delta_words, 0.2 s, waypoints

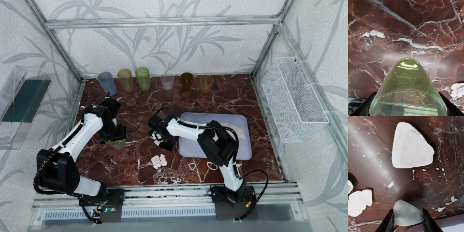R -29 936 368, 2 100 -1, 48 1 88, 37. L -285 841 367, 0 100 -1, 97 0 23, 72. Camera 963, -1 86 51, 100 1 0

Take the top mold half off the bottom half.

R down 11 away 5 ccw 1 close 13 L right 0 tipaway 0 close 20
